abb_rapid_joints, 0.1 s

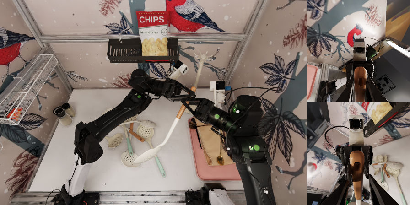R joints 4 50 73 -32 -47 49, 236 -172 446, 64 76 -11, 36 -42 -83, 43. L joints -46 126 126 34 70 -89, 256 -186 465, -47 -87 18, -40 39 83, 21. Camera -113 -56 874, 64 0 -77, -1 -100 0
T_ROB_R: MoveAbsJ [3.9,49.8,72.5,-32.1,-46.6,49.4], vmax, fine, tool0;
T_ROB_R: g_MoveTo 42.6;
T_ROB_L: MoveAbsJ [-45.8,126.1,125.8,33.7,70.1,-89.2], vmax, fine, tool0;
T_ROB_L: g_MoveTo 21.0;

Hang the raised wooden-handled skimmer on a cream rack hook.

T_ROB_R: MoveAbsJ [5.0,49.7,72.5,-31.2,-45.1,50.1], vmax, fine, tool0;
T_ROB_R: g_MoveTo 42.2;
T_ROB_L: g_MoveTo 0.0;
